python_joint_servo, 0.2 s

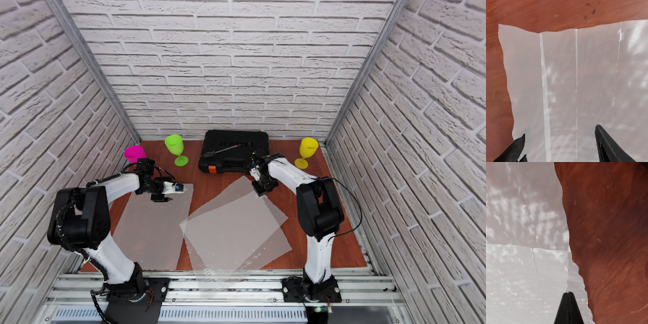R joints 22 115 88 -58 0 -6, 370 -155 56, 7 3 -100, 47 -88 0, 0. L joints 5 105 62 -29 18 95, 384 281 29, 31 -29 -91, -94 2 -33, 64. Camera -52 -54 805, 63 -1 -78, 0 -100 1
right.servo_j([0.388, 2.010, 1.534, -1.005, -0.001, -0.113])
right.gripper.move(0.000)
left.servo_j([0.086, 1.833, 1.084, -0.505, 0.318, 1.659])
left.gripper.move(0.064)

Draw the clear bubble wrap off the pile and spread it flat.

left.servo_j([0.081, 1.978, 1.274, -0.793, 0.283, 1.650])
left.gripper.move(0.073)
